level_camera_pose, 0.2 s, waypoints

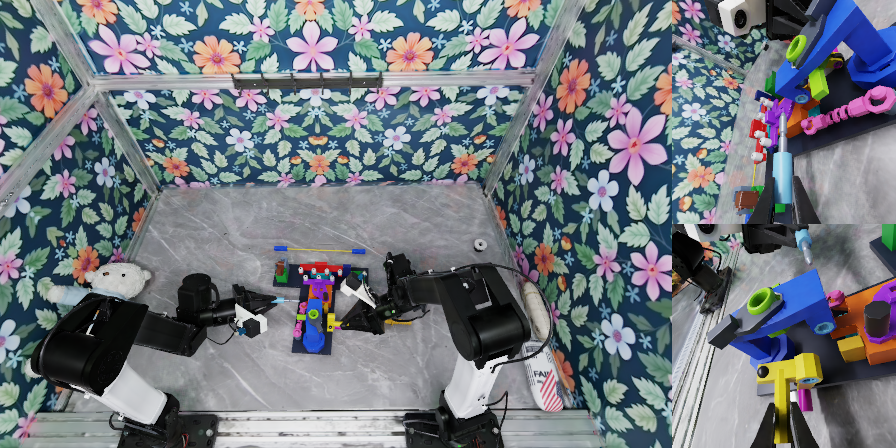R 12 827 344, -88 43 -19, 6 50 86, 10. L -172 802 392, 89 29 36, -3 81 -58, 13. Camera 883, -1 78 62, 100 1 0
R503707336412543481506550586010 L457701348589529536497581442013

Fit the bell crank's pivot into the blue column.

R503707336412543481506550586000 L458702347589525538497587450000
